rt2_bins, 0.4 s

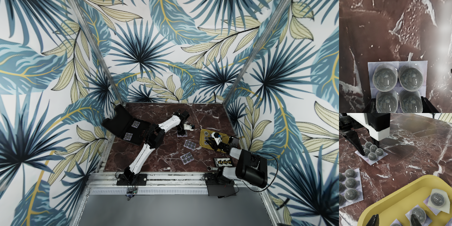R 270 -278 72, 64 64 -43, 70 -71 -2, 34. L 366 -73 22, -2 -24 -97, -100 3 2, 50. Camera -103 63 900, 62 -2 -78, -1 -100 2

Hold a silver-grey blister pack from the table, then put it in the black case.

0 130 138 129 131 126 131 162 114 149 154 129 128 156 127
